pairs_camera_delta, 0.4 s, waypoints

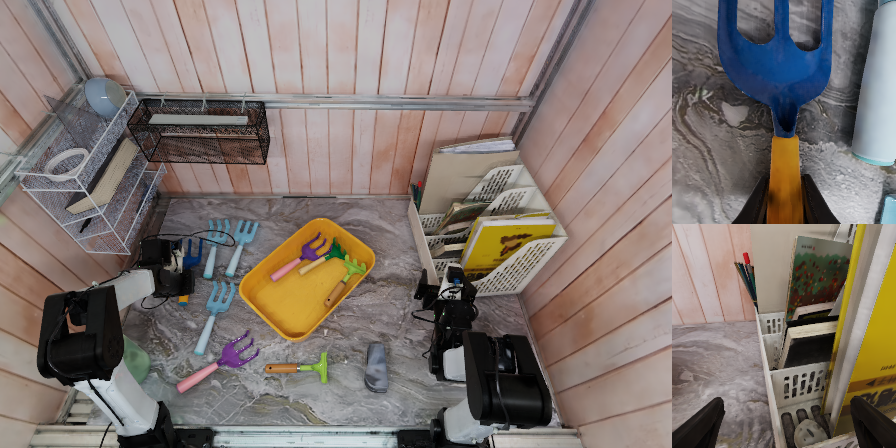R 277 133 912, 15 -68 71, 99 11 -10, 89. L -434 176 1019, -4 22 98, 99 -11 6, 22. Camera 933, 0 -61 -79

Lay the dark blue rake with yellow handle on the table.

R: position x=+0 y=+0 z=+0 | L: position x=-4 y=-5 z=+4 rotation rx=+1.4 ry=-1.9 rz=-0.2 grip=-7
